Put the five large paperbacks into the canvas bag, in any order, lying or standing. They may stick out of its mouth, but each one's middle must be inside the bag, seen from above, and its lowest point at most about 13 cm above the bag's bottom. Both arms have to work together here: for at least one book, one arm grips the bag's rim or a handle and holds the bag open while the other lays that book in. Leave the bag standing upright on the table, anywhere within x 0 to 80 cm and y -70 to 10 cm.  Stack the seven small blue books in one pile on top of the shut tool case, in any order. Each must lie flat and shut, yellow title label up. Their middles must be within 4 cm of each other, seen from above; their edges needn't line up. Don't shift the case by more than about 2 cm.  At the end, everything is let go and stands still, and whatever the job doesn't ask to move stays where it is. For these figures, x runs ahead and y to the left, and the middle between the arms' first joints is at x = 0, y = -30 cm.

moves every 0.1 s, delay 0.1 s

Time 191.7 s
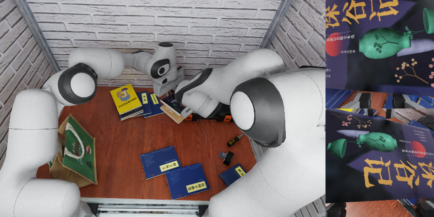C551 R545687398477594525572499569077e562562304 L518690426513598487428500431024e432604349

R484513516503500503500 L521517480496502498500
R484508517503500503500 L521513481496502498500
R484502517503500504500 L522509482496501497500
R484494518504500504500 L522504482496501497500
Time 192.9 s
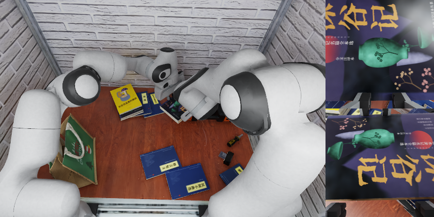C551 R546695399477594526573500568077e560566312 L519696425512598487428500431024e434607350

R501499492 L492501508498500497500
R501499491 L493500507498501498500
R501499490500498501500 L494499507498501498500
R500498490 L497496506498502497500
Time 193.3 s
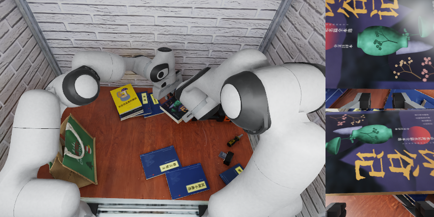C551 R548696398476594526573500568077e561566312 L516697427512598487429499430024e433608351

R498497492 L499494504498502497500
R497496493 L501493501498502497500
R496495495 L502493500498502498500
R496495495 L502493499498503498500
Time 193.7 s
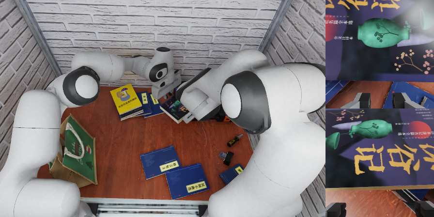C551 R549697397477594525574500568077e561566312 L515698429513598487429500429024e432608351

R496495495 L502493499498503498500
R496495495 L502493498498502498500
R496495495 L503494497498501498500
R497494496 L502496497498500498500
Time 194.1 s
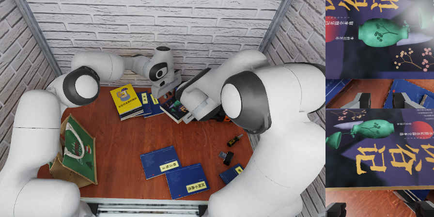C551 R548697397476594525573500569077e561566312 L515697429513598487428500431024e432608351

R499494497 L501497497
R500494497 L500499498
R500494498
R500496498
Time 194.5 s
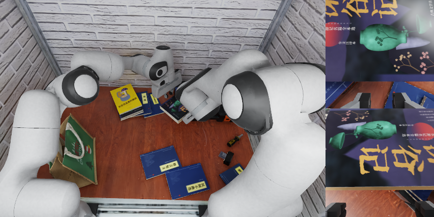C551 R548697396476594525572500569077e561566311 L515696429514598485428500431024e432608351

R499498499
hold
hold
hold
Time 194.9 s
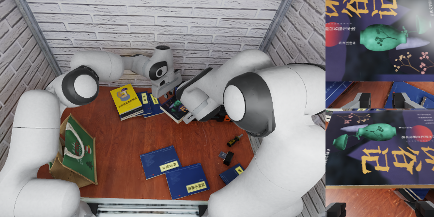C551 R548695396475593526572500569077e561565310 L515696429515598485428500431024e432608351

hold
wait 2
R501494501 L499493500
R501488501 L499486500
R502473500500498499500 L497472501500497500500
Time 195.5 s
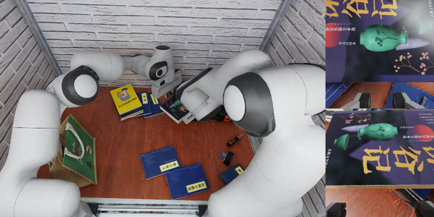C551 R547695396475593526572500569077e562565309 L516695429515598485428500431024e432608351

R503459499500496498500 L493459502500493500500
R480464509499489497495 L465471494500484501509
R454474517499483496495 L439487484500477502509
R430488527499479495493 L415505473500472502514
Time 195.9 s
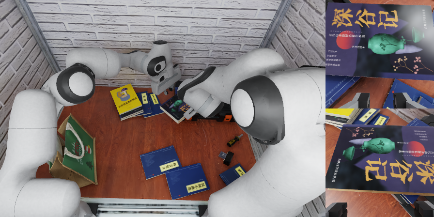C551 R546687398474594523566500575071e563563305 L514688430519597485434501425029e428604350

R416499537499478494500 L401518463500469502509
R411507545499478493492 L395523460500467502514
R412513551498478493495 L395522459500466503509
R414518555498477492492 L398521467501464503516
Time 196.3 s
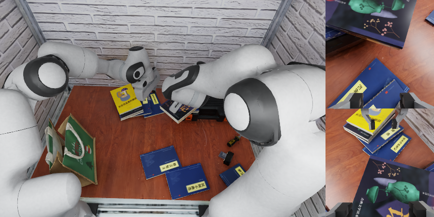C551 R522681405473595517546497589060e558564307 L488694424524596489459500409044e412593344

R415520558498476492500 L400521477501462503511
R418526562498472491489 L401522491501460503516
R420532565499469490494 L403523503501459503510
R427543570499463489486 L408522513501458502516
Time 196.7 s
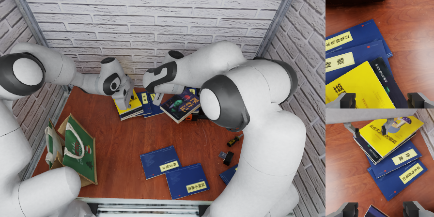C551 R500682415475597509524497597050e551572319 L462702419527596496490499401059e401586337

R433552573499459489495 L413522519501459502510
R453547559500469491495 L442513514501471502507
R458551558500470492496 L460519510501479501500
R463549553501471492493 L474527509501483500500
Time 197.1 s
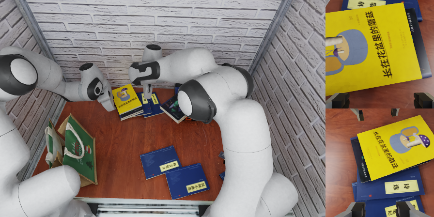C551 R480692432483598498484500599032e540593337 L433710424525597506531498405074e395587336

R468541544501475492500 L485524508501488500500
R474546535502482494507 L492528506501492500500
R481553526503488495500 L497528507501495500500
R487551518503493496500 L500524508502496501500
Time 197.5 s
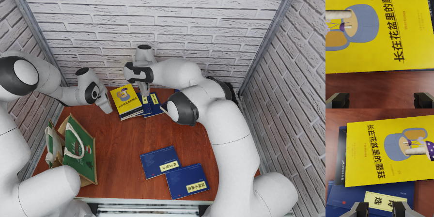C551 R473702442488599492462503593026e535613346 L428716424525597508540497408074e393590338

R492546512503496496500 L500520509502497501500
R494534509503497497500 L499516509502498501500
R495525506504498497500 L498513509502498502500
R495518505504498497500 L497509509502498502500e508506507
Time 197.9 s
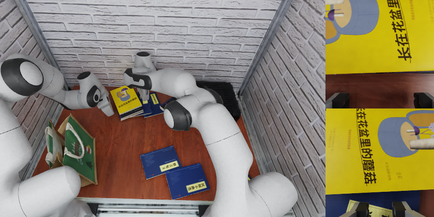C551 R471714445488599492460503591026e533626349 L429722424526596508541496409074e393593340

R495516504504498497500 L496506509502498502500
R495514504504498497500 L497504508503498502500
R495513504504498497500 L497502508503499502500
R495513504504498497500 L497502508502499502500
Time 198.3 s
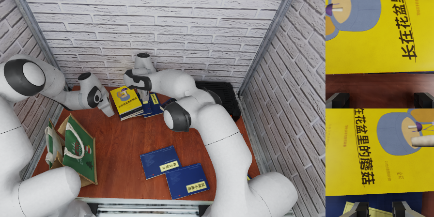C551 R471715445488599492459503591026e533628349 L429723424525596508541497409074e393594341

R495512504504498497500 L497502507
R495512504504498496500 L498502506
R495511503503499497500 L499501504
R496508502 L500501502
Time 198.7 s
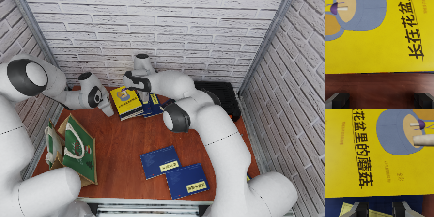C551 R471716445490599493458502591026e532629349 L428723425524597509542498409074e395594342

R499504502
R501500502
R503497502
R503496501
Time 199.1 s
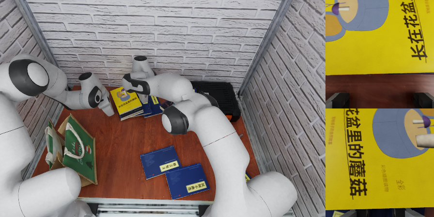C551 R470719446491599495457501590026e531632349 L428723426524597510542499409074e395595342

R502497499
R502499498
R501499497
R501499497
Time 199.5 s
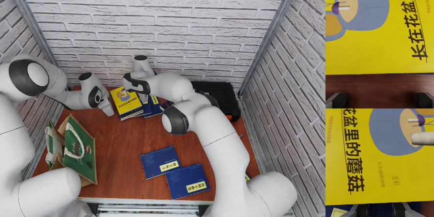C551 R470719446491600495458500591026e531632349 L428723426524597510542499409074e395595342

R501499497
R501499497
R501499497
R501499498
R501499498
R501499498
R501498499
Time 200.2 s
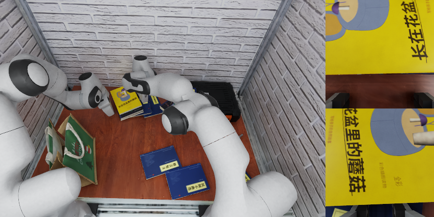C551 R470719446492600495458501591026e531632349 L428723426524597510542499409074e395595342

R500498499
hold
hold
hold
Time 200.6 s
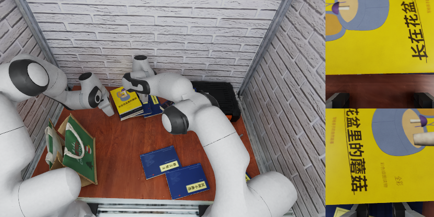C551 R470718446492600495458501591026e531632349 L428723426524597510542499409074e395595342

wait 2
R500502500 L501500501
R499502500 L503500502
R499503500 L504500502501500499500
R499503500 L505501503
R498504501 L507501503
R498505501 L507502503
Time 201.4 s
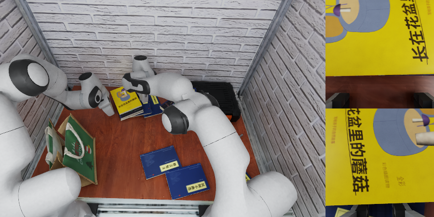C551 R470719445492600494458502591026e531631348 L428723426524597510542499409074e395595342

R498505501 L507502504
R498506501500500502500 L507502504
R498507501 L507502503
R498507502 L506503503
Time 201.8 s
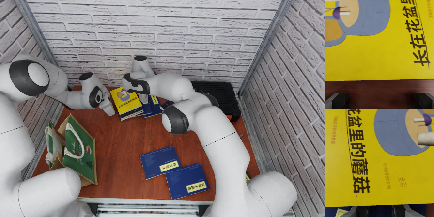C551 R470719445492600494458502591026e531631348 L429724427524596511542499409074e395595343

R498507502 L505504502
R497507503 L504504502
R497507503 L503504502
R497507503 L503503502
